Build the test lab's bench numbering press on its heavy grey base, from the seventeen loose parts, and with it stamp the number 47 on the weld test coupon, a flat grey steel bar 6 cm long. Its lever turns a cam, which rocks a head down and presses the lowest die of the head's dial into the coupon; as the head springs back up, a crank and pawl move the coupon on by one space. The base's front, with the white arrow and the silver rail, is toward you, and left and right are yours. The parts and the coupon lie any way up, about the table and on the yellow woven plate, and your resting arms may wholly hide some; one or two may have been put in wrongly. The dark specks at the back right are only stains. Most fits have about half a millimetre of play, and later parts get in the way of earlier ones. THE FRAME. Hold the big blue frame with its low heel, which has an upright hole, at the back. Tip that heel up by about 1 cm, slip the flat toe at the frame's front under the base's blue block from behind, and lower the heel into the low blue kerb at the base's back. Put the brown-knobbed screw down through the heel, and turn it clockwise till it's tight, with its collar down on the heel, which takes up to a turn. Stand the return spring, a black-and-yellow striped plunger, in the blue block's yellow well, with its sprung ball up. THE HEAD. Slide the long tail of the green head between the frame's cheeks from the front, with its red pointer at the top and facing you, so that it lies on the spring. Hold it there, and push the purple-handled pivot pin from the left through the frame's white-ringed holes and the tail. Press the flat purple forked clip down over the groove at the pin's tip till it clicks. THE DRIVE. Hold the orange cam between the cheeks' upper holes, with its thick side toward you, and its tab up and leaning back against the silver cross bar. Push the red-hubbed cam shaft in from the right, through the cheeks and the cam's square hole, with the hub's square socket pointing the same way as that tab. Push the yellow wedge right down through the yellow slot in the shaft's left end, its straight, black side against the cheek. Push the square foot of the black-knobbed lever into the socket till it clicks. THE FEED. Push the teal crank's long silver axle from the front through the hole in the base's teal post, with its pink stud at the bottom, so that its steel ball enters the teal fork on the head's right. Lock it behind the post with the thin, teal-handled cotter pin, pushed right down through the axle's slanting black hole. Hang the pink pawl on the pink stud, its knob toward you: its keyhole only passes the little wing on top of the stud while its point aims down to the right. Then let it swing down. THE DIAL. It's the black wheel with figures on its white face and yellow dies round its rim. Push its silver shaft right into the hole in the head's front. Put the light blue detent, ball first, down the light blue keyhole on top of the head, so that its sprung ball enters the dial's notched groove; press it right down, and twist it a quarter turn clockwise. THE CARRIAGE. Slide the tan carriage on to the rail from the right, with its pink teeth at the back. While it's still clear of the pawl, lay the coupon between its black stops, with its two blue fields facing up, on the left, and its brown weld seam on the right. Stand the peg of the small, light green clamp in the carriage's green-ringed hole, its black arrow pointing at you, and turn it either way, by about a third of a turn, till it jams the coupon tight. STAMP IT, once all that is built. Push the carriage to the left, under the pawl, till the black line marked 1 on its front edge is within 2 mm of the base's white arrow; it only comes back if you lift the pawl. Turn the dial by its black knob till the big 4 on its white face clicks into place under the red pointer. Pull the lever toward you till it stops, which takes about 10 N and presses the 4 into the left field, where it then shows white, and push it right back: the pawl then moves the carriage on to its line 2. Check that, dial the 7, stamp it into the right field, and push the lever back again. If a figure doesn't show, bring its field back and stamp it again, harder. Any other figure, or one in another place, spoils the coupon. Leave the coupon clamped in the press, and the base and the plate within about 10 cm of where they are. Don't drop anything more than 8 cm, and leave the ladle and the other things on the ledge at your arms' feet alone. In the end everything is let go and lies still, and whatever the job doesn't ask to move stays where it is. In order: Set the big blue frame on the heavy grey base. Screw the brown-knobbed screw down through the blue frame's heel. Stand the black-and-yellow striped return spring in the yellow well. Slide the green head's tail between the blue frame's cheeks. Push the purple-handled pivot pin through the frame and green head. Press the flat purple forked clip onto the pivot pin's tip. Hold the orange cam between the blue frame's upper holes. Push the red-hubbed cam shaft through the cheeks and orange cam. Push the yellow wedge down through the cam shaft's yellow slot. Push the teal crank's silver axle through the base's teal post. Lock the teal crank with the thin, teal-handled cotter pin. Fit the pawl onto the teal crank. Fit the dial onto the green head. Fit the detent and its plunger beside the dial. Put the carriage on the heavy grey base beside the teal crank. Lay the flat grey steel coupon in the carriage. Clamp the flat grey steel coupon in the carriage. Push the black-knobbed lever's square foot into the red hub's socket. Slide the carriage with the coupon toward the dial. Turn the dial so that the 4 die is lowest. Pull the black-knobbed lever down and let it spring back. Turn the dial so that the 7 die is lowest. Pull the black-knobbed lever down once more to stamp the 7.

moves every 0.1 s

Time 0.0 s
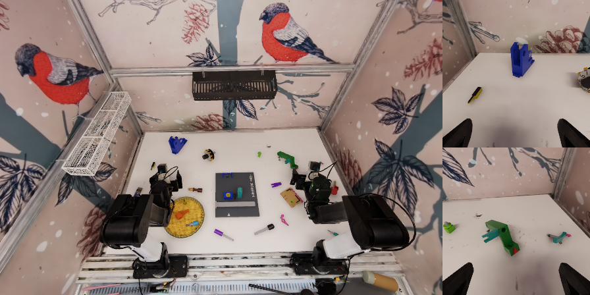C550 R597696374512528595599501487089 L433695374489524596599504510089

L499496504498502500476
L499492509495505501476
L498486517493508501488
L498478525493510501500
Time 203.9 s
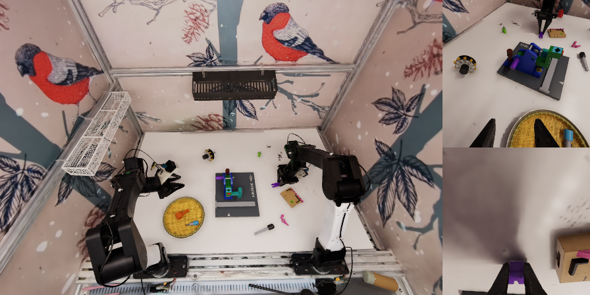C550 R571719368477597493524499403013 L456677350577550538545498411040

R500471501
R500476499
R500480497
R500481499
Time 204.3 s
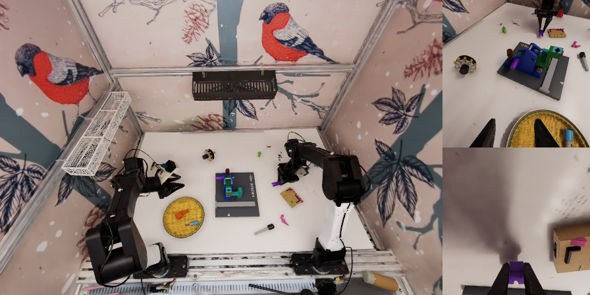C550 R571717368477597491524497403013 L456677350577550538545498411040

R499481500
R499483501
R499489501
R500497500
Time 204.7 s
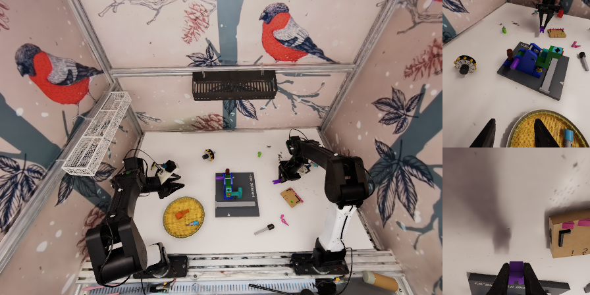C550 R571712369477597494524500403013 L456677350577550538545498411040

hold
R500502500
R500502500
R500502500
R500502500
R500502500
R500502500
R500502500
R500502500
R499502500
R499502500
R500502500
R500502501
hold
R499502500
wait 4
R496498502505494501490
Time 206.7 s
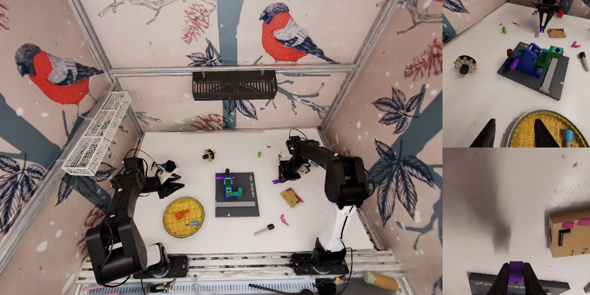C550 R571712369477597494524500403013 L456677350577550538545498411040

R492495505511488501490
R488492506516483502490
R485487507520480502490
R483479512524478503490
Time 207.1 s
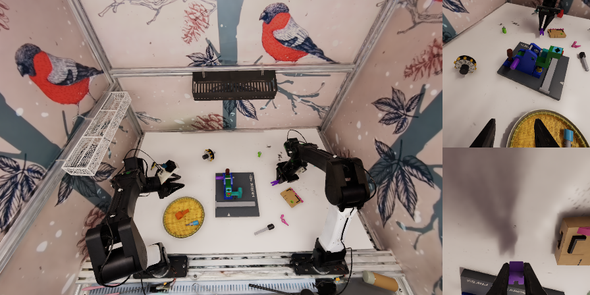C550 R568713369476597500538510408013 L456677350577550538545498411040

R482476516525478503490
R480476515525478504490
R479477514525478504490
R478477513525477504490
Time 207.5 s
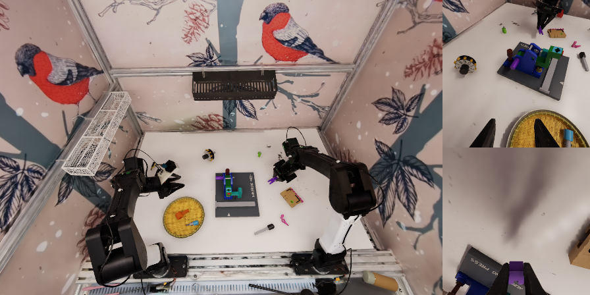C550 R563710371472595513554527420013 L456677350577550538545498411040

R476475514525477504490
R475473515526477504490
R474473514526477504490
R473472513527477504490
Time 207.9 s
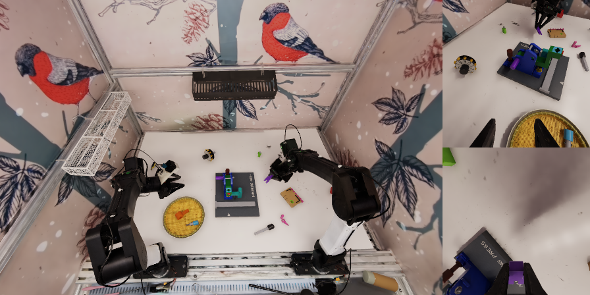C550 R558707373467592522567540437013 L456677350577550538545498411040

R473471514527477505490
R472469513527477505490
R471468514528477505490
R470467512528477505490
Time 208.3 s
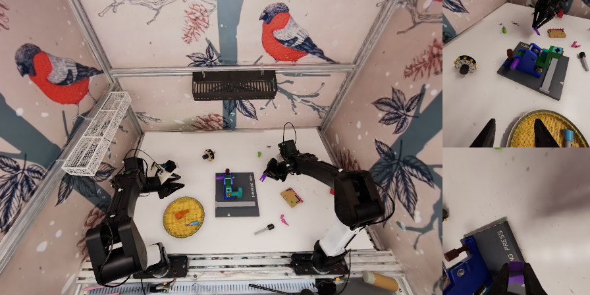C550 R551704374458585532577552463013 L456677350577550538545498411040

R470467511528477506490
R470466511528477506490
R470465511529476506490
R469464510530476506490
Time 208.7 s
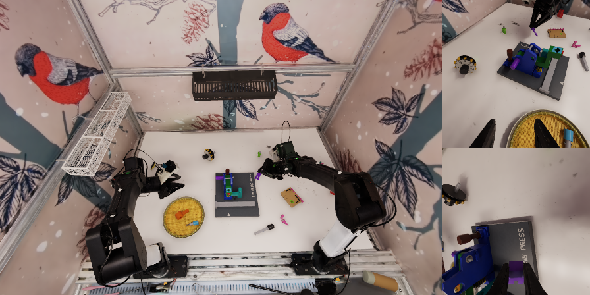C550 R544700376448577536580559489013 L456677350577550538545498411040

R468464508530476506490
R468464507530476507490
R468463506530476507490
R469463505530476507490
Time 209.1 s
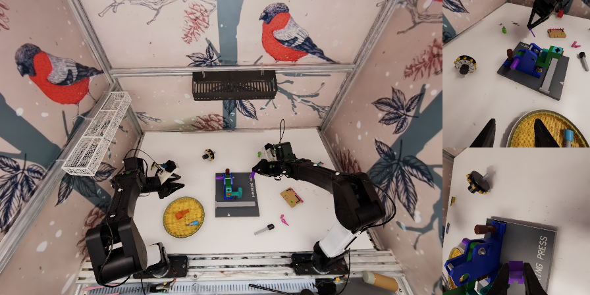C550 R536697377437568538577561517013 L456677350577550538545498411040

R470464504530476507490
R470466503530476507490
R471469501529476507490
R471472500529476506490
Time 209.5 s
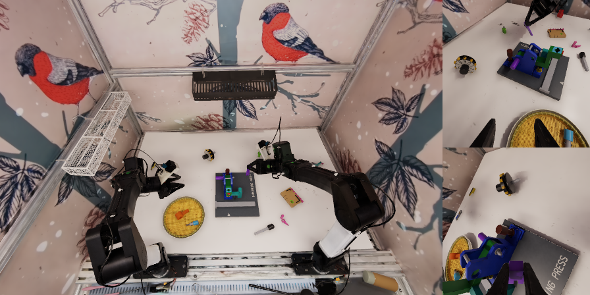C550 R530692378428559538570558542013 L456677350577550538545498411040

R472476498528476506490
R473480497527475506490
R474481496527475506490
R475480496528475506490
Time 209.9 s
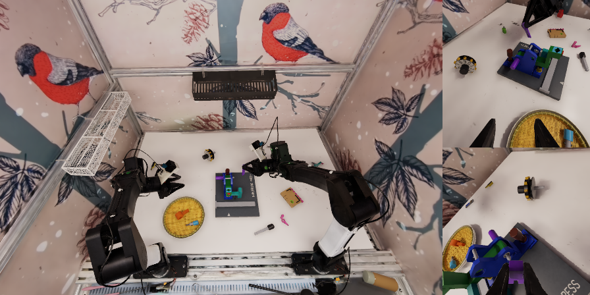C550 R524690377419550532557550565013 L456677350577550538545498411040

R475478496529475507490
R475477495529475507490
R476476496529475507490
R477476496530475508490
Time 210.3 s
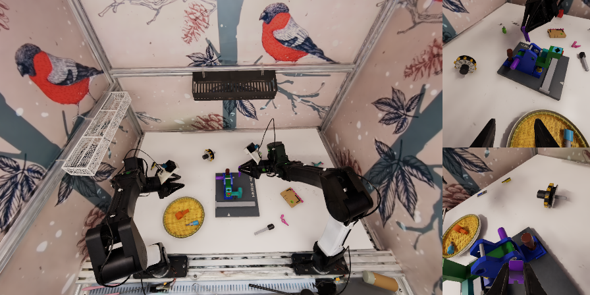C550 R518690375412542521537536586013 L456677350577550538545498411040

R479477495530475508490
R481481493529476508490
R483483492528476508490
R485486491526477508490
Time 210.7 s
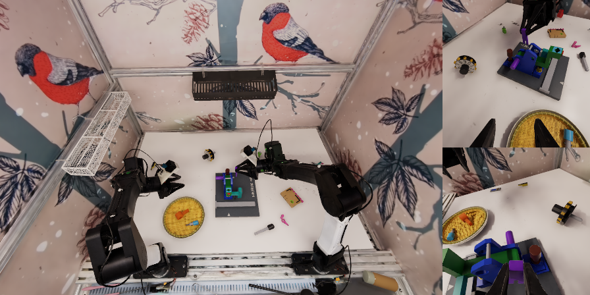C550 R513689373407536510518518597013 L456677350577550538545498411040

R487488491524478507490
R490491493519484506490
R493494494513489505490
R494497495508492504490
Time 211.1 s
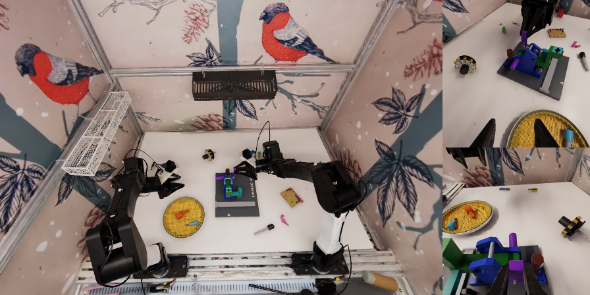C550 R512690372406533503505505600013 L456677350577550538545498411040

R495498496506494504490
R495499497505495504490
R495498498505496504490
R495496498505496504490
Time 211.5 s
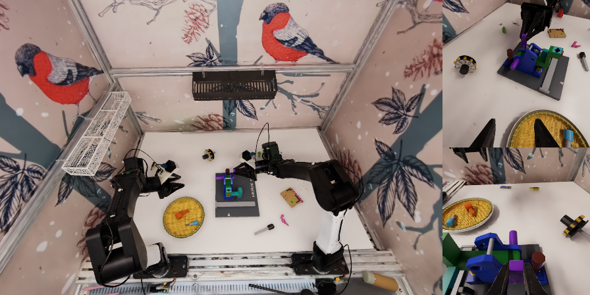C550 R511692372405533502504504600013 L456677350577550538545498411040

R496494497504496504490
R496493496504496504490
R496493496504496504490
R496493496504497504490
R496493496503497504490
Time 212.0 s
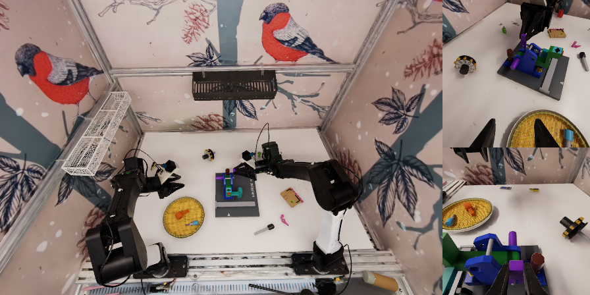C550 R511691372405531502503502600013 L456677350577550538545498411040

R497495496502497503490
R498496497501498502490
R500498498
hold
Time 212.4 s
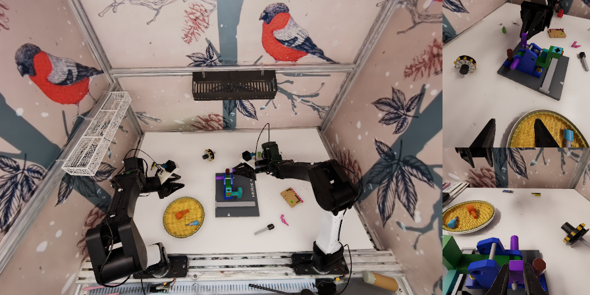C550 R510690372404529500500500600013 L456677350577550538545498411040

hold
hold
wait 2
R498502500500500501490
R497505499499499502490
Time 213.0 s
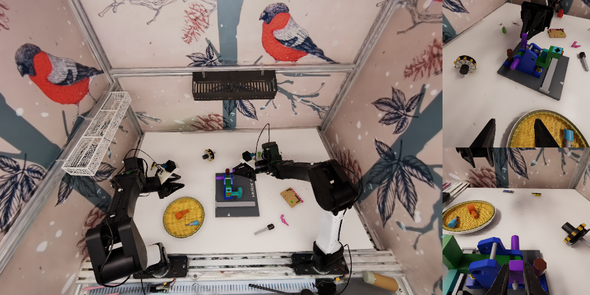C550 R510690372404529500500500600013 L456677350577550538545498411040

R497505499
R498504500
R499503501
R499502501
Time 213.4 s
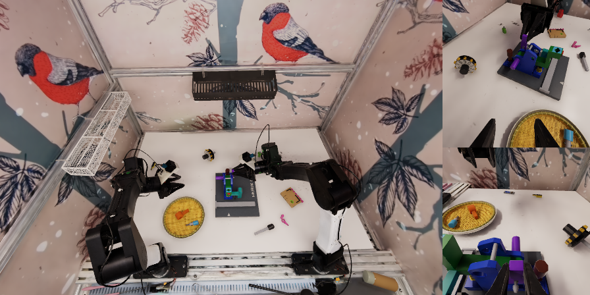C550 R510691371404527499499499600013 L456677350577550538545498411040

R499503501
R499503501
R499503501
R499501500
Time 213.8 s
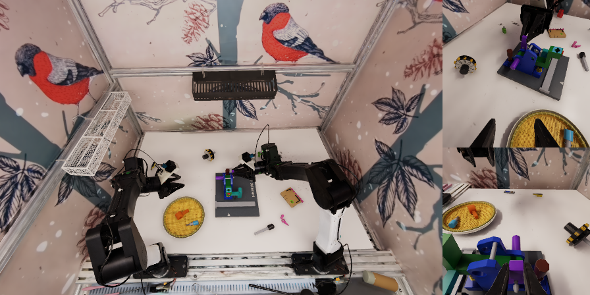C550 R510692371404527499499501600013 L456677350577550538545498411040

hold
hold
hold
R499501501501500500504
